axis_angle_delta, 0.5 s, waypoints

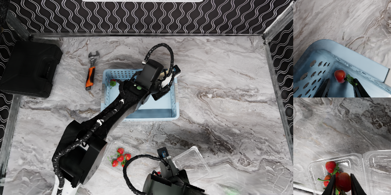R 131 -55 57, 26 10 -96, 31 -95 -1, 24. L 488 -62 38, 41 -52 -75, -85 -51 -10, 38. Camera 179 29 772, 32 -2 -95, -1 -100 2

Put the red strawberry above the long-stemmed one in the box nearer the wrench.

right position: 0.0 -0.2 -3.3; rotation: -0.96 0.12 -0.24 0.8; gripper: 1.9
left position: 0.9 -0.8 -2.0; rotation: -0.56 -0.82 0.07 0.8; gripper: 3.8
